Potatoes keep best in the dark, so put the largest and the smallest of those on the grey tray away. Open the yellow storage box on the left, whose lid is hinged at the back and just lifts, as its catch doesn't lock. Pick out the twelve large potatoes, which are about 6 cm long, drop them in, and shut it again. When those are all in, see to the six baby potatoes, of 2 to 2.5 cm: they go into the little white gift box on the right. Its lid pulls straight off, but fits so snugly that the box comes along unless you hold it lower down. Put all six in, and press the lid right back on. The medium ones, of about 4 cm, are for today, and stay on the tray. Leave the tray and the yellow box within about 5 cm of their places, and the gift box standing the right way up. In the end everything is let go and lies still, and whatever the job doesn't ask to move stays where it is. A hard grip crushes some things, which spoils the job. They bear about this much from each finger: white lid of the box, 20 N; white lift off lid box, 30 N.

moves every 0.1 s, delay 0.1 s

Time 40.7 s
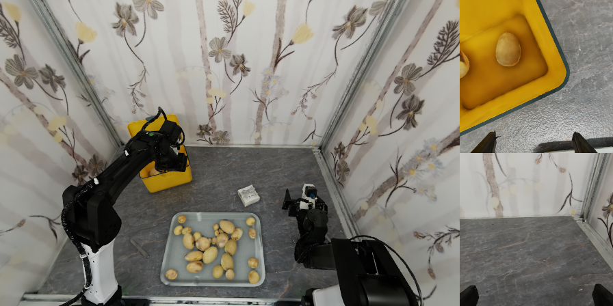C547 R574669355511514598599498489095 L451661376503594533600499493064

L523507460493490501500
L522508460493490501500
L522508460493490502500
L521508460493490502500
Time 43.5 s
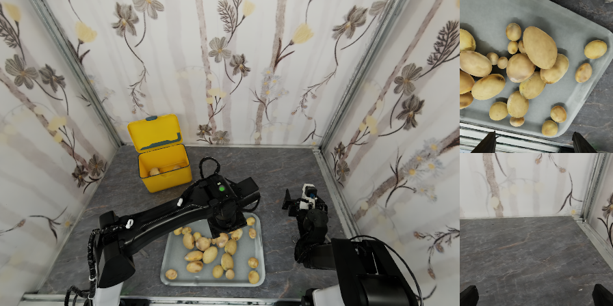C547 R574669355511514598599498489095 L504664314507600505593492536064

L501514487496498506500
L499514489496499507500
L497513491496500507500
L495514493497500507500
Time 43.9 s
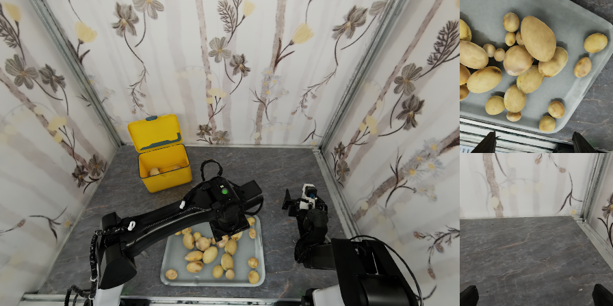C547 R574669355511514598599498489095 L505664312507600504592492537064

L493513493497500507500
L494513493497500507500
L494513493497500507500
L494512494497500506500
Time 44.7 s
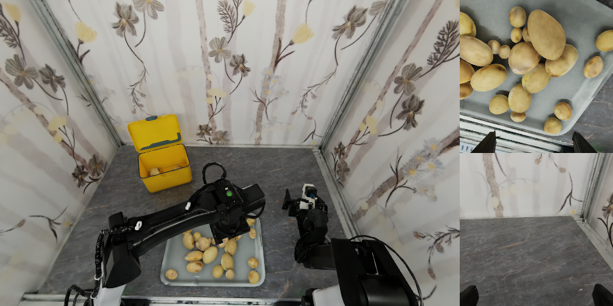C547 R574669355511514598599498489095 L505667311502600501593497538064

L497502500
L498501501
hold
L500498501
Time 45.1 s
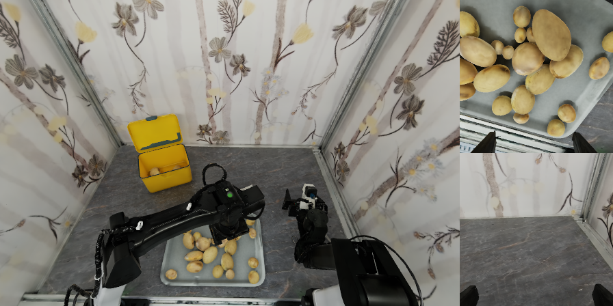C547 R574669355511514598599498489095 L504668310501600501593499538064

L501498501
L501498501
L501498501
L501498500
L501498500
L501498501
L501498500
L501498500
L501498500
L500498500
L500498500
L500504495500504500495
L500509490499508500495
L500517482499515501500
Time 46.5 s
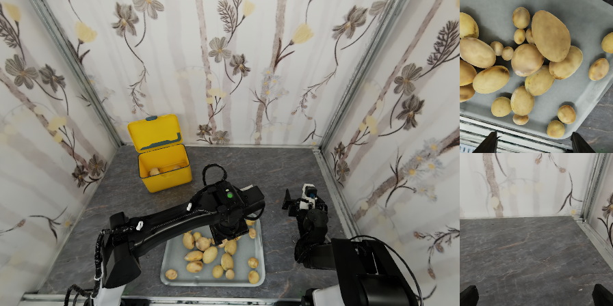C547 R574669355511514598599498489095 L504669310500600501593500537061

L502521477500520500500
L503525476500523499500
L505527479500524498500
L506529487501524498500
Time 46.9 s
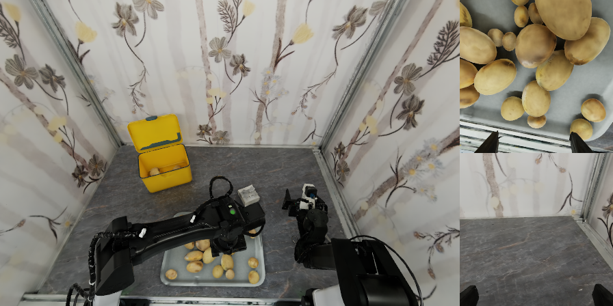C547 R574669355511514598599498489095 L502677302496600499598504520060

L507531492501524498500
L507530497501518497500
L507528501501513497500
L506525503501509498500
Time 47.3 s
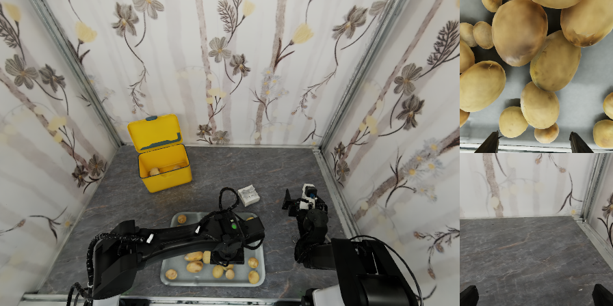C547 R574669355511514598599498489095 L502687298496600499600504500060

L506523503501506498500
L504522503500504500500
L502523502
L501522501
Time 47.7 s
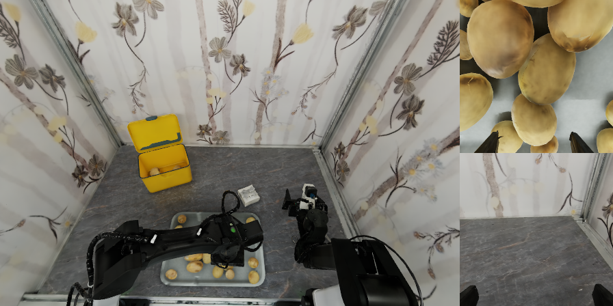C547 R574669355511514598599498489095 L503691298500600500600500495060

L499522501
L498521500
L498521500
L498520500
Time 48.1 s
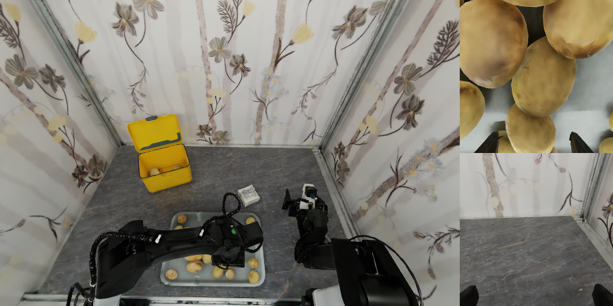C547 R574669355511514598599498489095 L504694298500600500600500495060

L498517500
L498514500
L498513500499501502495
L497512500499501503495
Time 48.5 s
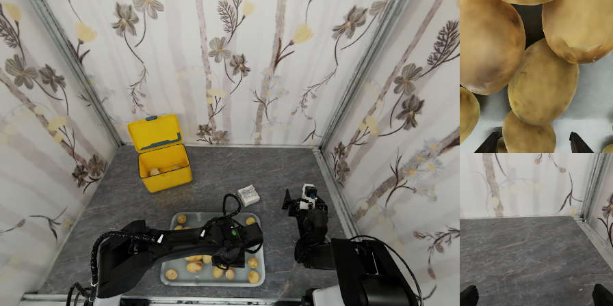C547 R574669355511514598599498489095 L504696298501600501600499495059

L496511500499501503490
L498507500499501502490
L499502501500500500490
L500499501500500499490
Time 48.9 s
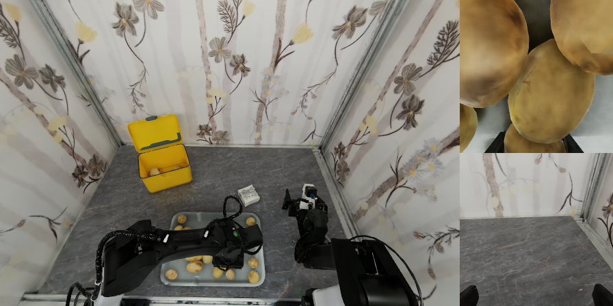C547 R574669355511514598599498489095 L503699298498600500600502494046

L501499500500500499490
L501499500500500499495
L501499500500500499495
L501499500500500499495
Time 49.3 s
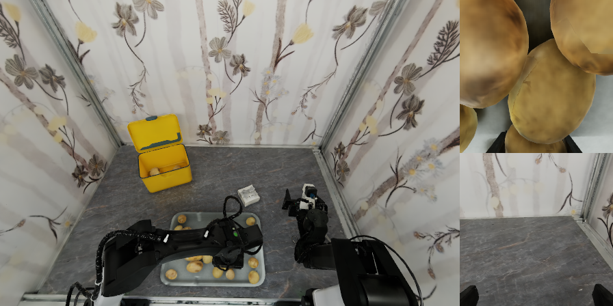C547 R574669355511514598599498489095 L503699298498600500600502493045

L501499500500500499505
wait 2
L501485499
L501470499
L496448505503500499500
L493428510505500499500
L485427519507500498500
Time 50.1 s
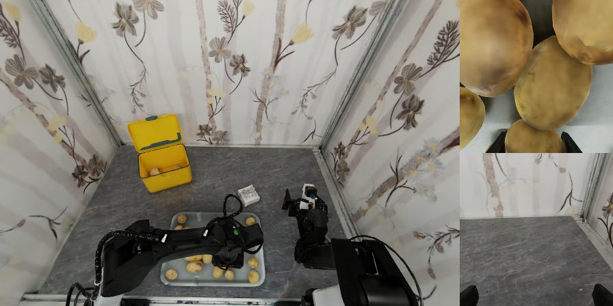C547 R574669355511514598599498489095 L503694298497600500600503493045

L475437526507499499500
L464458530506499502500
L462471532505500503500
L465476532505501502500
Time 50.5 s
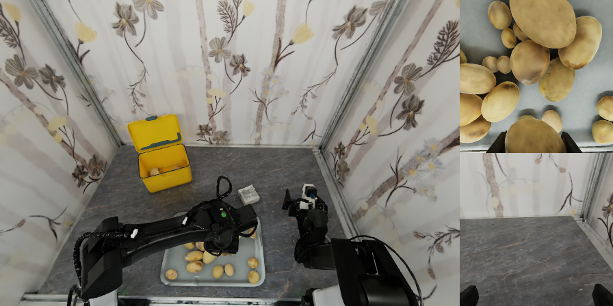C547 R574669355511514598599498489095 L498679307500600506600501495045

L465478531505502501500
L465479530506502501500
L465479530506502501500
L467479531506502500500
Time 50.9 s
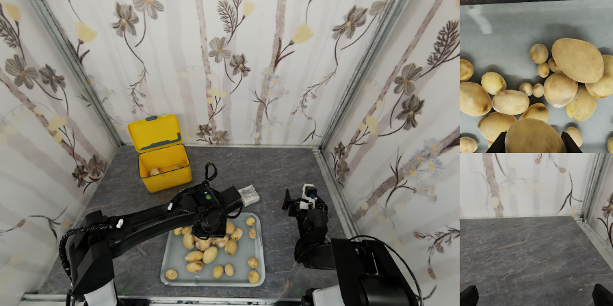C547 R574669355511514598599498489095 L487675319498600510600502495045

L467479532506503500500
L467479532507503500500
L468479531507503500500
L469479531507503499500
